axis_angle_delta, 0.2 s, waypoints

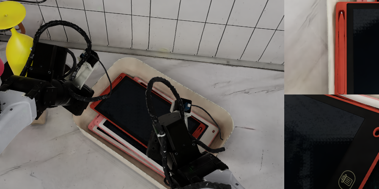R 465 4 41, 60 25 -76, 2 -95 -30, 43. L 542 213 76, 49 -28 -82, -48 -88 1, 3. Camera 160 24 766, 50 6 -86, 13 -99 1

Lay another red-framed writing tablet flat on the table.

right position: 0.7 2.1 2.3; rotation: 0.66 -0.29 -0.69 8.5; gripper: 4.4
left position: -0.1 -0.4 0.0; rotation: 0.16 0.06 -0.99 0.8; gripper: 0.0
